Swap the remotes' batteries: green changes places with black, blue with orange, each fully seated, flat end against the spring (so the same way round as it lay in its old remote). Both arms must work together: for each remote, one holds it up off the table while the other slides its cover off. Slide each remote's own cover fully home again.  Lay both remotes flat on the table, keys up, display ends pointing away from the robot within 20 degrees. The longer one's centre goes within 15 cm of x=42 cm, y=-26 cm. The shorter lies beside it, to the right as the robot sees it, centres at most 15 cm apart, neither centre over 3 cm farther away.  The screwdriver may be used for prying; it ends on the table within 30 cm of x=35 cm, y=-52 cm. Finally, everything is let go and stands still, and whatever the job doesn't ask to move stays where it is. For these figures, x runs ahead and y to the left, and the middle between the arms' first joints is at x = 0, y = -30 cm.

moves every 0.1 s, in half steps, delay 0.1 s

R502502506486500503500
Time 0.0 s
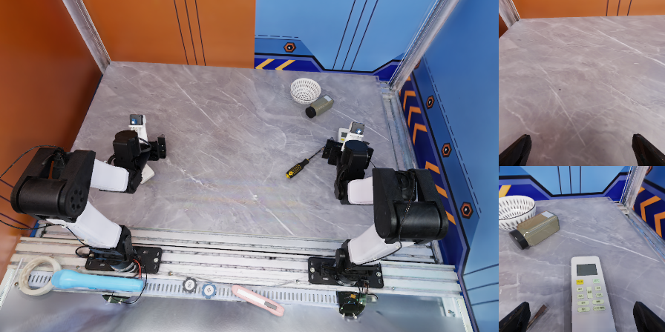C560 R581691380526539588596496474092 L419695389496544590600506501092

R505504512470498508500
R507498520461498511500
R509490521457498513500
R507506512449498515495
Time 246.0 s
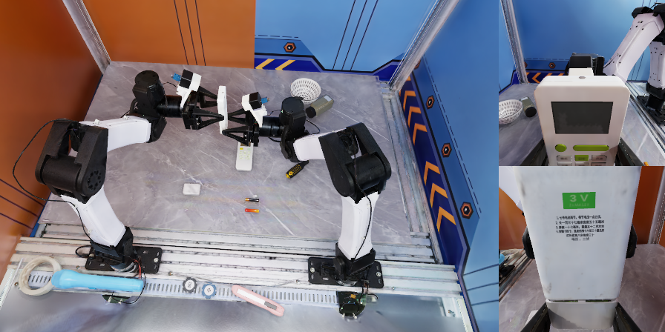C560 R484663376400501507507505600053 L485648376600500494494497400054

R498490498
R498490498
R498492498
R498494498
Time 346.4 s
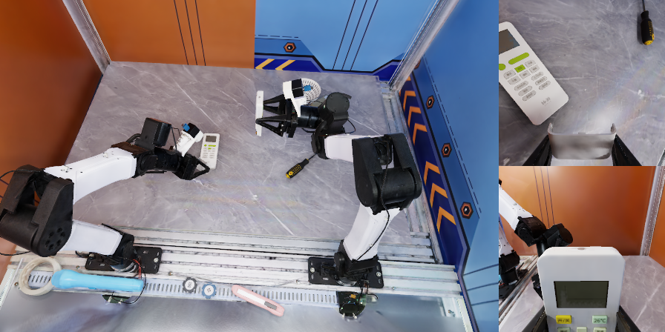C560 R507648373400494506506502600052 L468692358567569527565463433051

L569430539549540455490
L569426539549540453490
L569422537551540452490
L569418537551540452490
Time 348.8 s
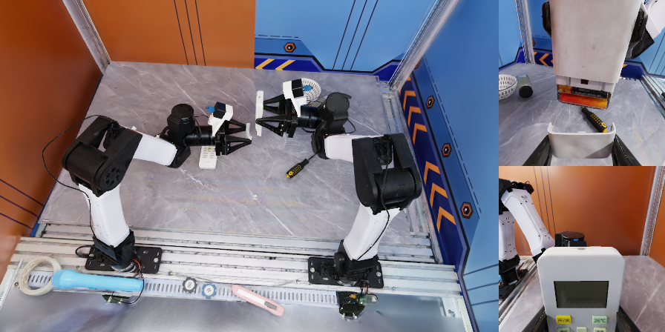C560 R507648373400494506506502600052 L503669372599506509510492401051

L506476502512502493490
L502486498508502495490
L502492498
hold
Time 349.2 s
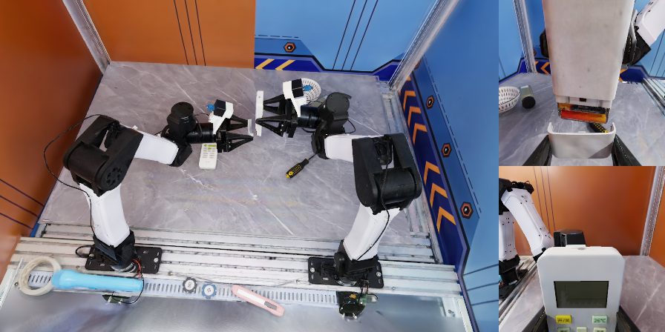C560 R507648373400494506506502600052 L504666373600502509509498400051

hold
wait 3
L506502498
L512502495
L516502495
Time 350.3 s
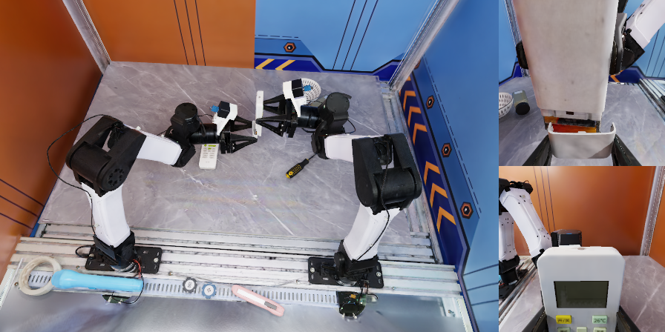C560 R507648373400494506506502600052 L507665370600501506506499400051

L499506520
L500506526
L498506528
R496500498 L497506520
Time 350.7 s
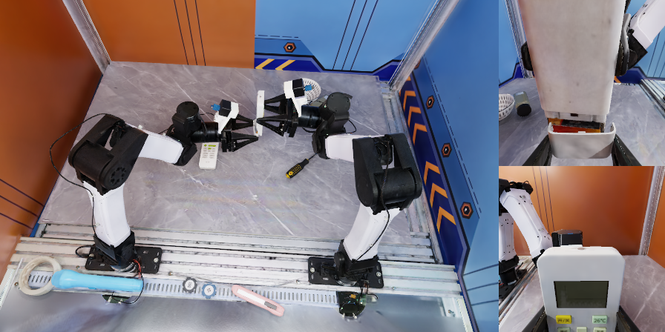C560 R508648373400494507507502600052 L508665372600501506506500400051

R496500498 L495506514
R496500496 L495508510496502504490
R496500498 L495508510496506504490
L497508510498512504490
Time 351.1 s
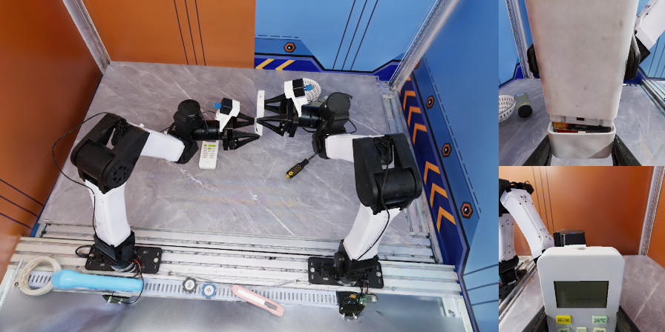C560 R508647373400494507507502600052 L509665373600501505505500400051

L496510506498514502490
L494510506498514502490
L494508506498514504490
L498506504498508504490
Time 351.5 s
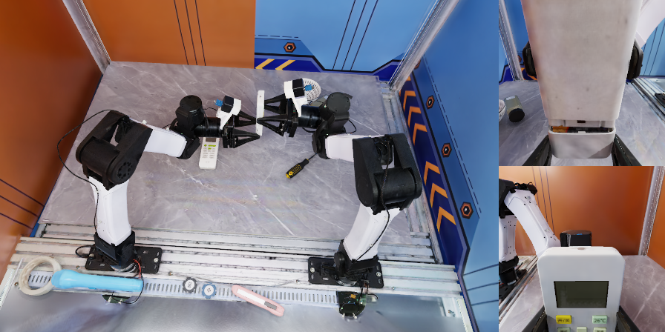C560 R508647373400494507507502600052 L509665373600501496496500400051

L500506502
L504506500
L506504500
L504496500
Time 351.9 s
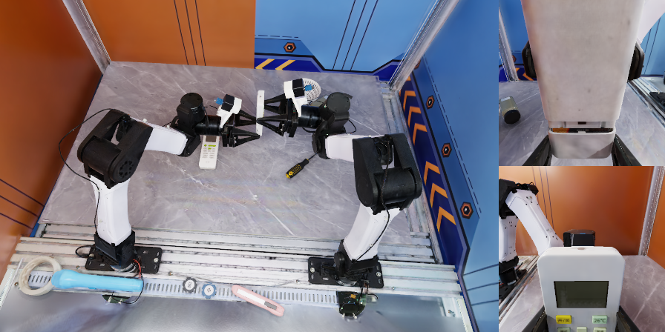C560 R508648373400494507507502600052 L509665373600501493493499400051

L504490498
L502480496
L502468494
L500466496
L502466496
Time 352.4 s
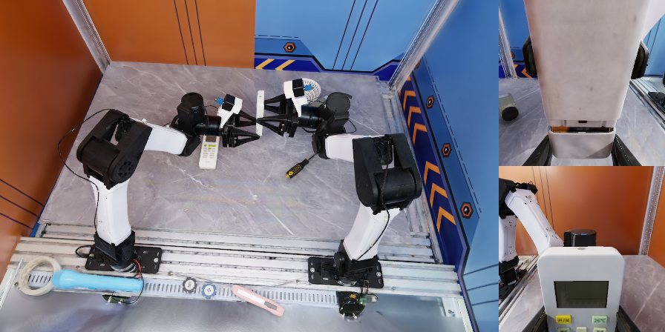C560 R508648373400494507506502600052 L509665373600503493493495400051

L502468496506500498490
L502468496508500497490
L502468496508500497490
L502468498508498497490
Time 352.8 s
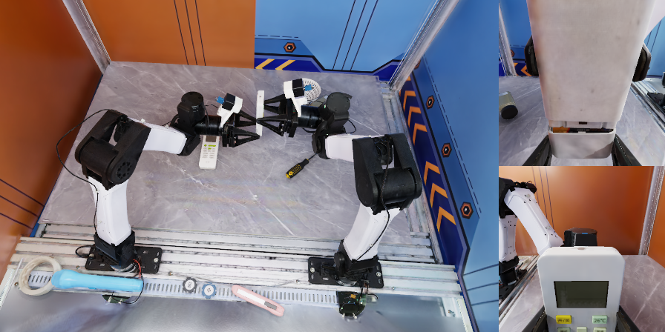C560 R508648373400494507506502600052 L509665373600503493493494400051

L502468498508498495490
L502470496508500495490
L502472498508500495490
L502474498508500495490
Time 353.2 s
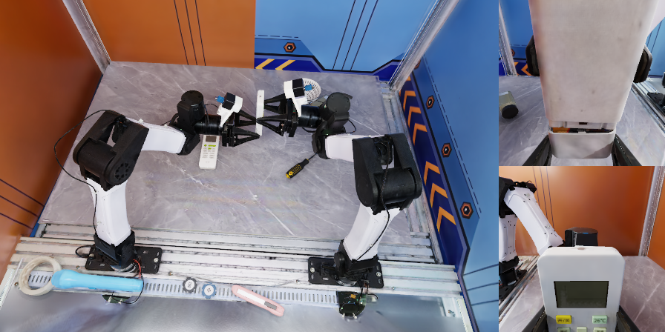C560 R508647373400494506506501600052 L509665373600504494494495400051

R500506500 L502476498508500495490
R500508502 L502480498506500496490
R500510502 L502482498506500496490
R500512502 L502486498506502496490
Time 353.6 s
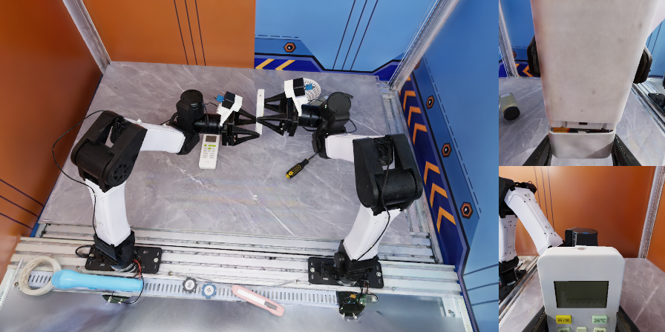C560 R508646373400493506506499600052 L509663373600504494494496400051

R500514502494500498490 L502488498506502496490
R500514502494500498490 L502488498504502496490
R500516504494500498490 L502490498
R500518504492500499490 L502492500
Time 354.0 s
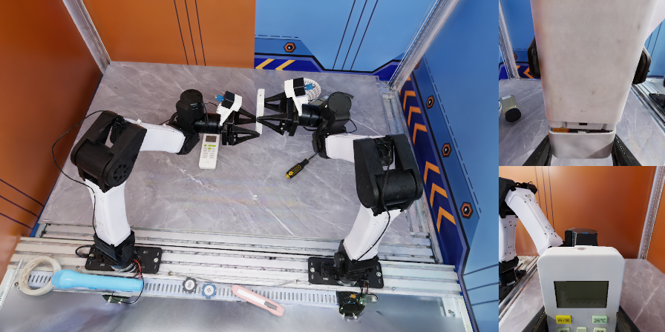C560 R508645373400493506506498600052 L509662373600503494494497400051

R500518504492500499490 L502494500
R500520504492500499490 L502494500
R500520504490500499490 L502496500
R500520504490500499490 L502496500
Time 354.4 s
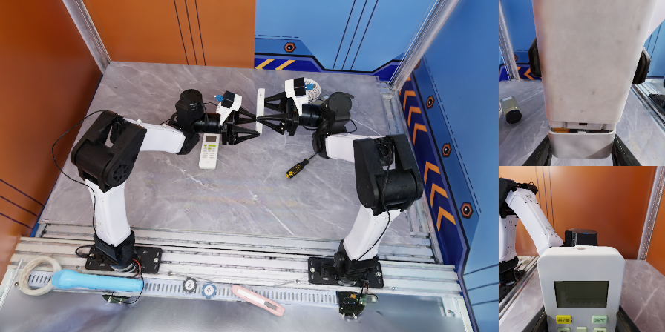C560 R508645373400493506506497600052 L509662373600502494494498400051

R500536502482498495490
R500552500472496494490
R502564498465494492490
R502572496461492493490
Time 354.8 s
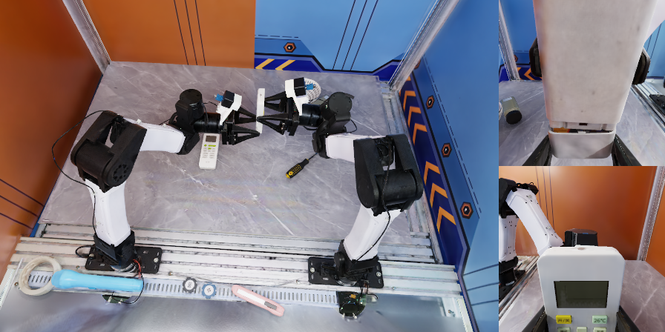C560 R508645373400493506506497600052 L509662373600502494494497400051

R502578494457492491490
R502578494459492491490
R499582492459490491490
R499580490461490491490 L500504500
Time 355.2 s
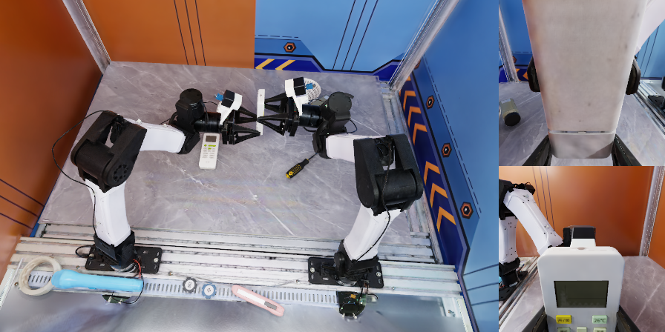C560 R508646373400493506506503600052 L510661373600502494494498400051

R499584488459490491490 L498504502
R499590488455488489490 L498504502
R501594486453488489490
R501594486455488489490
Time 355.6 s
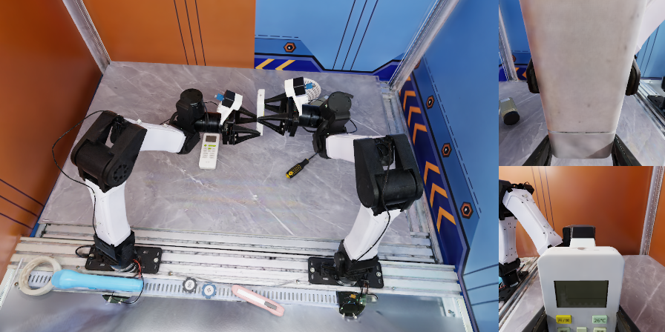C560 R508647373400494507506505600052 L510662373600502493493496400051

R501590486457488491490
R501590486457488491490
R501590486457488491490
R501590486457488491490
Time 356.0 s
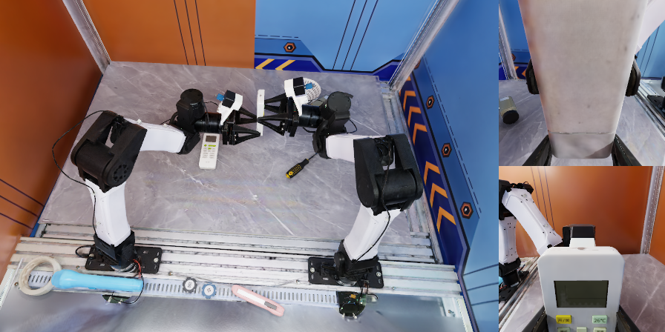C560 R508647373400494507506505600052 L510662373600502493494496400051

R501590486457488491490
R501590484457488491490
R501590486457488491490
R501590484457488491490
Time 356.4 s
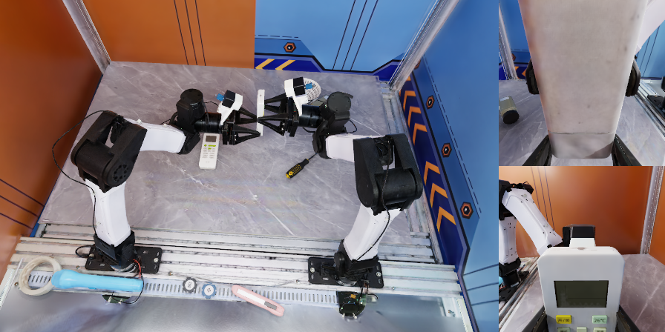C560 R508647373400494507506505600052 L510662373600502493494496400051

R501590484457488491490
R501590484457488489490 L500484504510502501490
R501590486457488489490 L501468508518504505490
R501590486455488489490 L501454512524506506490
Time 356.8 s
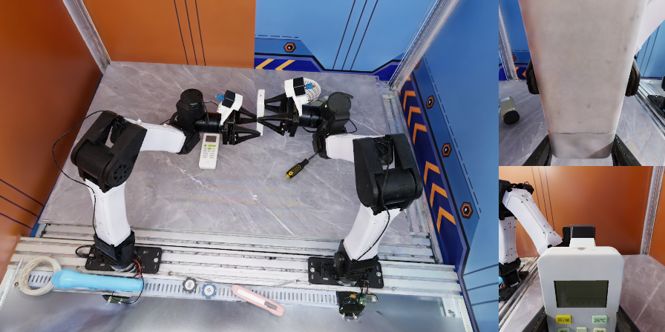C560 R508647373400494507506503600052 L510662373600503493493498400051

R499588484455488491490 L501438512528508506490
R497588482451486491490 L499422512532508506490
R495592478449484489490 L497410510536508504490
R492596474445480488490 L497402508538508503490
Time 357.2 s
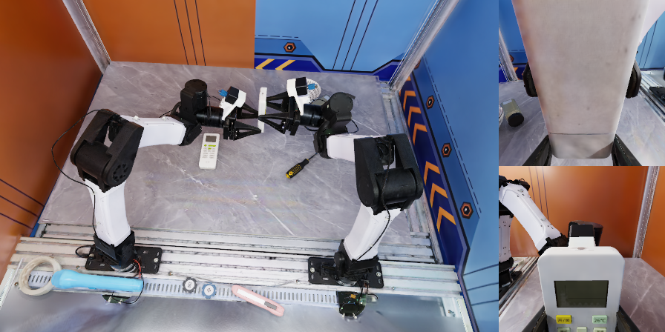C560 R509646375401492510510498599052 L511660375599508490489503401051

R490602473441478488490 L494392506540508503490
R490606469439476486490 L494398500536506500490
R488612465435474486490 L492404495532504494490
R485620461431472485490 L491410491529502490490
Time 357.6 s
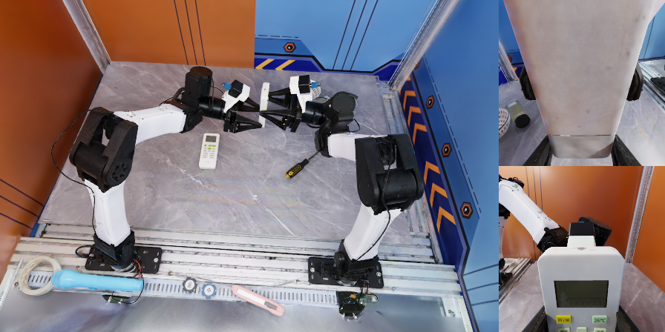C560 R510643376401490513514493599052 L511658378598515487486509401051

R485620461431472485490 L491412491527504490490
R485620463431472485490 L491412491527504488490
R485620463431472485490 L491412491527504488490
R485622463429472485490 L491414491525504488490
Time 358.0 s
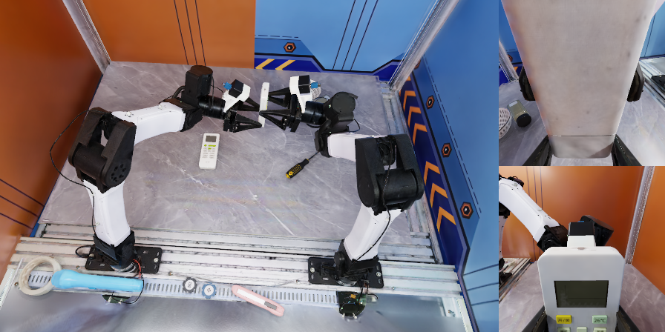C560 R510642376401489513514491599052 L511657377598516488486511402051

R488626465427472483490 L493420492523504488490
R488634467423472483490 L495430492517504489490
R488648471419472481490 L497444492513504489490
R488658473414472480490 L498458494509504491490
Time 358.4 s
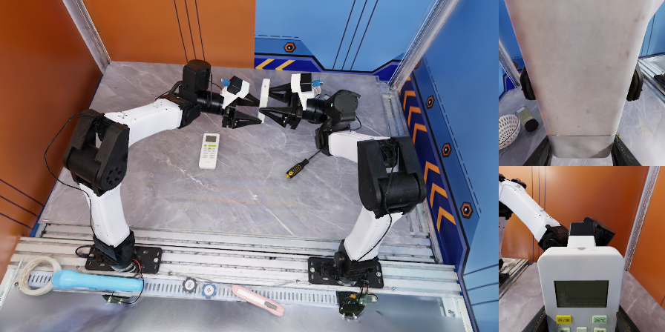C560 R510637375401488512513485598052 L511652377598516489486517402051

R488664475412472480490 L500464494507504491490
R488666475410472480490 L500466494507504491490
R488668475410472480490 L502470494507506491490
R490668477410472478490 L502474496507504491490
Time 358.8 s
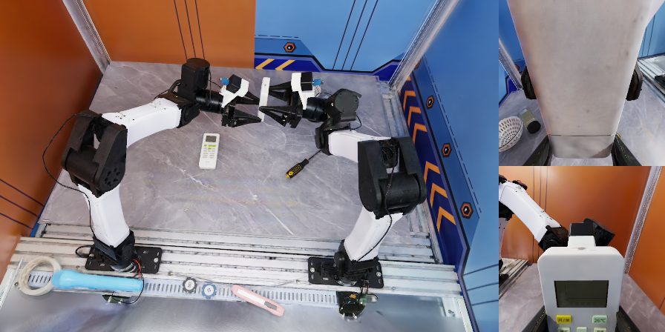C560 R510636374402487511513484598052 L510650377598515489487518403051

R490670477410472478490 L502476496506504494490
R490672477410472478490 L501500492497502490490
R490674477410472478490 L499522488487498487490
R490676477410472478490 L499540484481496485490
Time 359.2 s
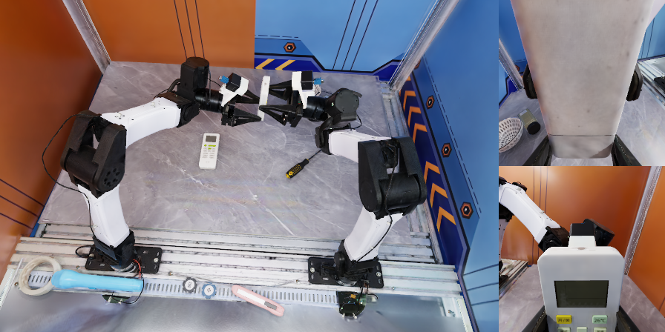C560 R510635374402486511513484598052 L510649377598514489487517402051

R490676475412472478490 L497556484479494487490
R492670476416474480490 L499560486479492489490
R495666480418476479490 L501552490483494493490
R497664482420476479490 L501554492486494495490
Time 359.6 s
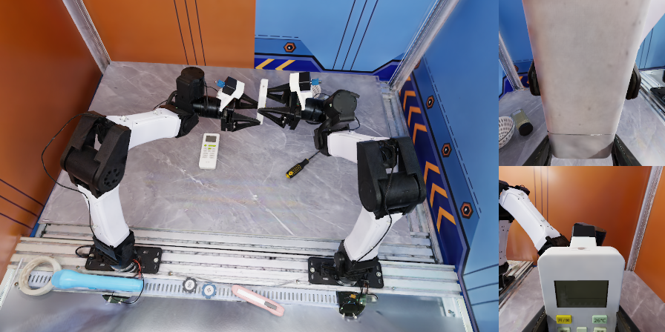C560 R509637373401488510511490599052 L509652375599507490490509401051

R497662484424478479490 L504560494486494497490
R499662484424478479490 L504566494484492497490
R499662484426478479490 L506572494484492499490
R501662486426478479490 L506576494482492499490
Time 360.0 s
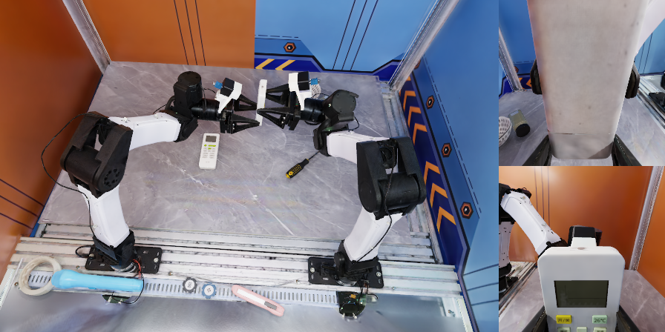C560 R508637373401488509510492599052 L509652374600504491491506401051

R503662488428480479490 L508582495480492499490
R503662488428480479490 L508584495480492501490
R505662490429482481490 L510582497480492501490
R505660490431482481490 L510584499482492503490
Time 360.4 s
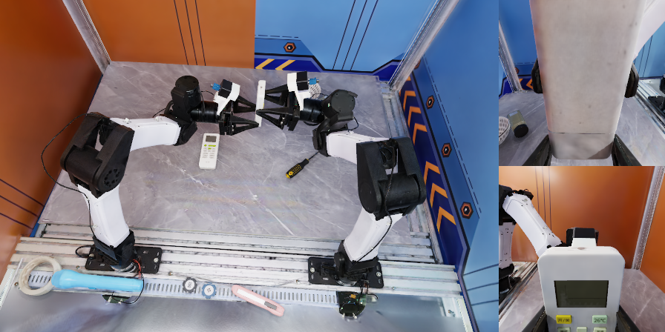C560 R507637372401489508509493599052 L508652373600501492492505400051

R507658489433482481490 L510584499482494505490
R507656489435482480490 L510584499484494505490
R507658489435482480490 L510584499484494505490
R507658489435482480490 L512586499484494505490
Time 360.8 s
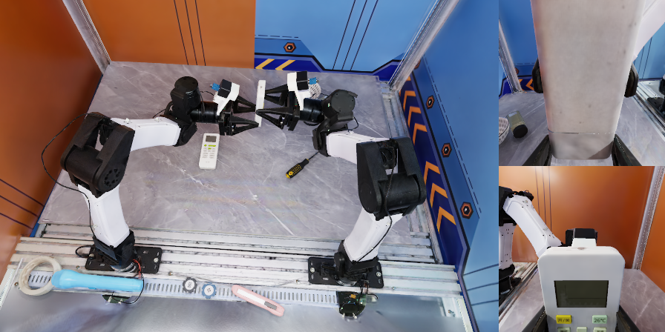C560 R507637372401489508509494599052 L508652373600501492492504400051

R507654489435482480490 L510582501484494505490
R507650489437482480490 L510572501488494507490
R507636489441484482490 L508554501492494505490
R505624488445484484490 L506540502496496504490
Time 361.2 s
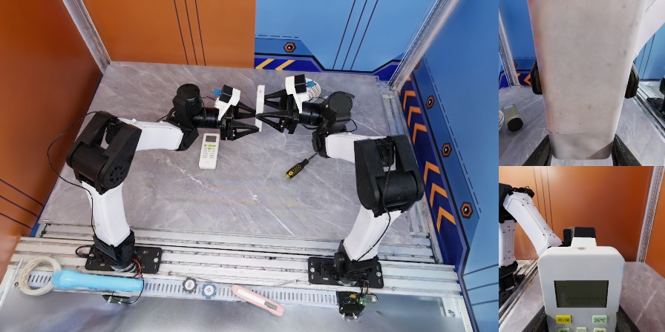C560 R508643373401491507507499600052 L509657373600501493493499400051

R503620488445486486490 L504534502496496504490
R503614490445486488490 L502530504496498504490
R503610488447488488490 L500526502
R503606488447488488490 L500520504
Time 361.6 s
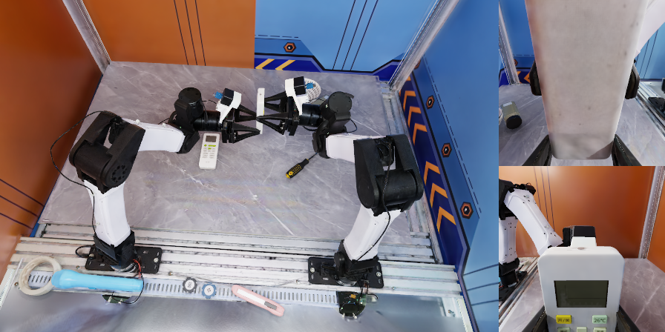C560 R508645373400493506506501600052 L509659373600501494494498400051

R501600488449488487490 L500514502
R501598488449488489490 L500510502
R501596488449488489490 L498510502
R501594488449488489490 L498508502
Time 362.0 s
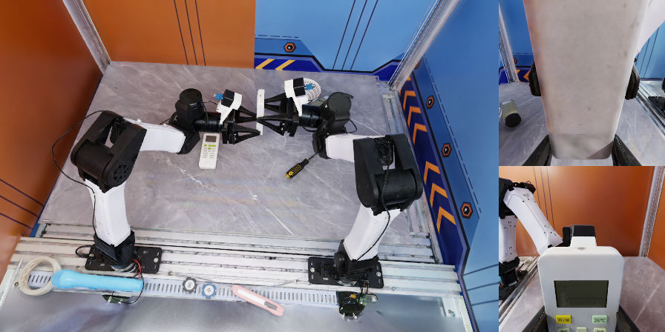C560 R508646373400493506506501600052 L510660373600501494494498400051

R501594488449488489490 L498508502
R501594488449488489490 L498508502
R501576492461492491490 L498508502
R500560494470494494490 L498508502
R500550496474496496490 L496508502
R500540498478496496490 L496508502
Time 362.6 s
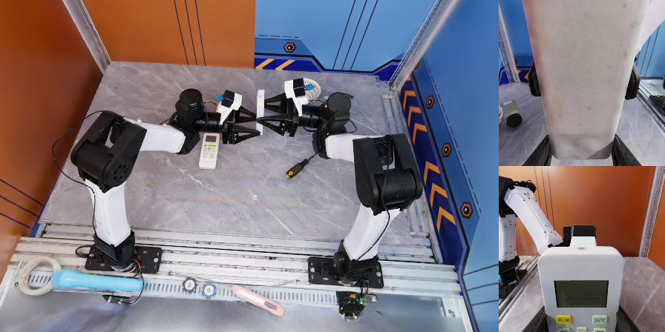C560 R508646373400494506506500600052 L510661373600501494494499400051

R500534498482498497490 L496510502
R500528500486498497490 L496510500
R498522500488498497490 L496510500
R498518502490500499490 L494510500
R498512504494500498490 L494510500
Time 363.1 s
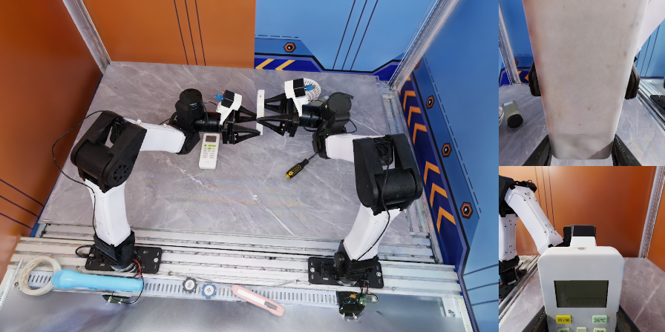C560 R508646373400493506506499600052 L510660373600501494494500400051

R498510504494502500490 L494510500
R498510504494502498490 L494512500
R498510504494502498490 L492512501494500502490
R498510504494502498490 L492512501494500502520
R500510506492502501490 L494512500494500502520
